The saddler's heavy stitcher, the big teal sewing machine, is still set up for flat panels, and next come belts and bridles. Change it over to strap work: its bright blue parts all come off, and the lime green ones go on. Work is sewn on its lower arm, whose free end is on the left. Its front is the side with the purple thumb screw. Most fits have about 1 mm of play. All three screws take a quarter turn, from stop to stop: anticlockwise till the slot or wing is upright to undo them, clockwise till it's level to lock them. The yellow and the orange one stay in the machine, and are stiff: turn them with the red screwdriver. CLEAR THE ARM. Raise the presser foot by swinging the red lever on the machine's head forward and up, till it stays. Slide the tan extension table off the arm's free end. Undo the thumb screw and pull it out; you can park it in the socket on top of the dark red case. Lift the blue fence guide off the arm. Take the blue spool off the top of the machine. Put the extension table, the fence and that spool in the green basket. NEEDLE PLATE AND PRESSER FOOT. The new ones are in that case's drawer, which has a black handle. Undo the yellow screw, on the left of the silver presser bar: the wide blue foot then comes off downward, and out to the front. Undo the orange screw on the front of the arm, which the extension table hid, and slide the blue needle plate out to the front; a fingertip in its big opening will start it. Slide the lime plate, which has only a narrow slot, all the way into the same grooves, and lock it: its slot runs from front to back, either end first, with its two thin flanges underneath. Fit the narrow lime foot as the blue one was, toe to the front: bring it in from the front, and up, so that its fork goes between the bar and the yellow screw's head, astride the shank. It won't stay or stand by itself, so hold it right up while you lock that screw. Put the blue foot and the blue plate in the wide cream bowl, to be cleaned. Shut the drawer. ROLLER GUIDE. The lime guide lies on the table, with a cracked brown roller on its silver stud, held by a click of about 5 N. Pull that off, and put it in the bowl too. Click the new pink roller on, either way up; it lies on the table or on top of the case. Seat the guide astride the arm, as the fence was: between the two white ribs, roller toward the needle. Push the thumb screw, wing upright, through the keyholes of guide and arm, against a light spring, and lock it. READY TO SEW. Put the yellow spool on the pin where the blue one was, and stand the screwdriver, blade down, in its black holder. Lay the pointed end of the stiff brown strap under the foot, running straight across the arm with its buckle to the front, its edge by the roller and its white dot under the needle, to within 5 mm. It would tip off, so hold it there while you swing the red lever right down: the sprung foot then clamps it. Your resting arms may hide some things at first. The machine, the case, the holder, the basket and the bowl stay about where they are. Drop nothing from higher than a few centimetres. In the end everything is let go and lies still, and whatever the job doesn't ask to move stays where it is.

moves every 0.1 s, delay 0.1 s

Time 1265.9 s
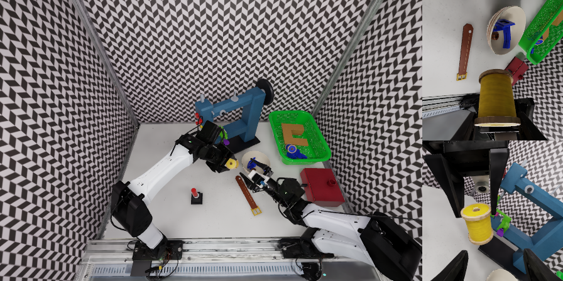C551 R527665348431499572560443557069 L515663349566575512558440555045

R490492497507498499500 L499492508506499498490
R490492498506499499500 L499493505505499499490
R490493498506499499500 L500496503
R489492498506498500500
R492490499505499500500
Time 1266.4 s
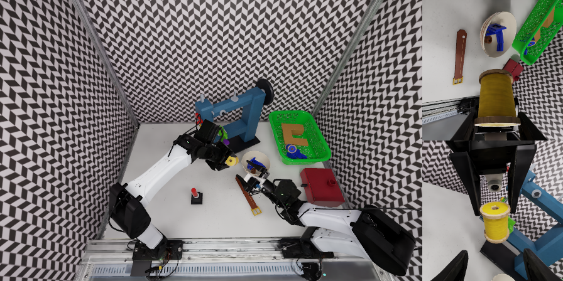C551 R524666346429498570557440556069 L515660351567572517557436551045

R494489500505499501500
R496487500504499502500 L500502499
R496487500504500502500 L500502499
R496488500503500501500 L500502499
R496489500503500501500
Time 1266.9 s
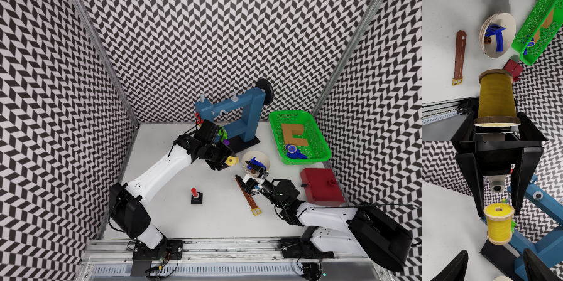C551 R523666346428497570556439555069 L515660352567573517557436551045

R497491500503500501500
R499495500
R500498500
hold
hold
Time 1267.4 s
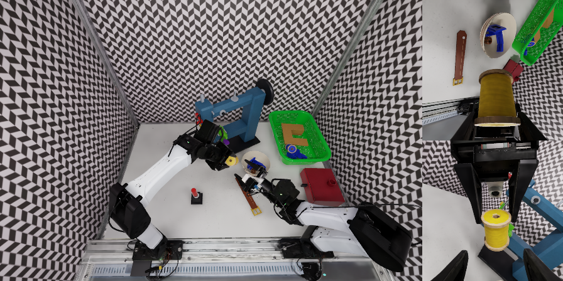C551 R522664346428495570557438554069 L514660352567573517557436551045

hold
hold
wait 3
R497500504500499500500
R495501508500498500500
R494501510
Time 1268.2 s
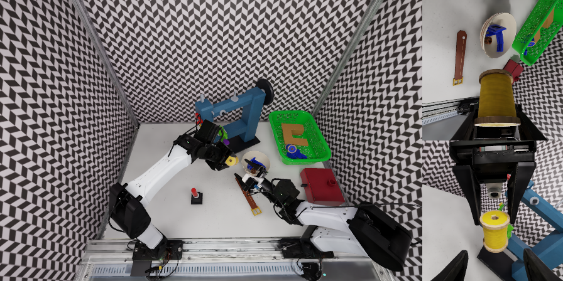C551 R521664347428495570557437554070 L514660351567573517557436551045

R496500506
R497499505500497500500
R496499505
R494500507
R493502506
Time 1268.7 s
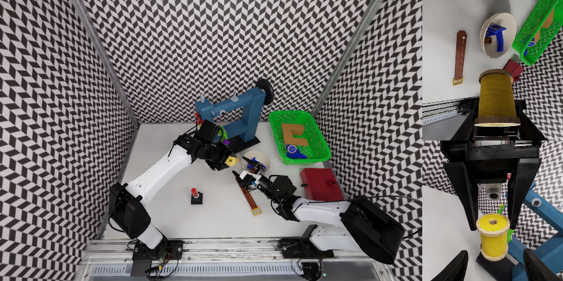C551 R519663350427495569556437554070 L514660351567573517557436551045

R495502504
R498502502
hold
hold
R500502500
R500502500
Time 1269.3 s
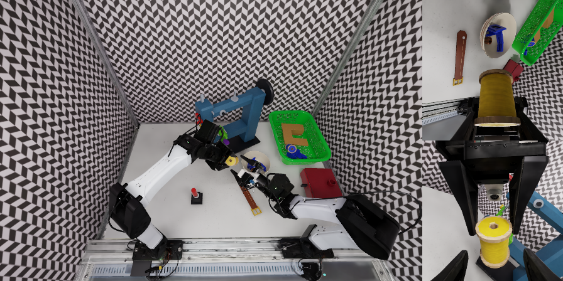C551 R518663351427495568556437554070 L514660351567573517557436551045

R500502501
R500502501
hold
hold
hold
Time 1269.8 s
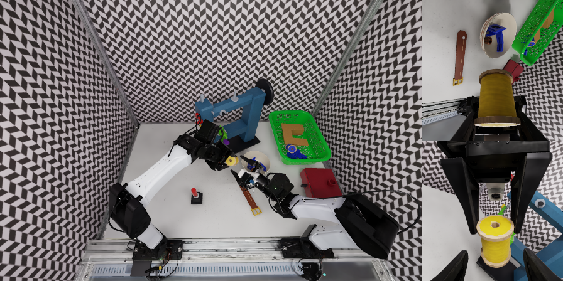C551 R518664351426495568555437555070 L514660351567573517557436551045

hold
R496499504
R493499506500499501500
R491499507
R494499504
R495498503
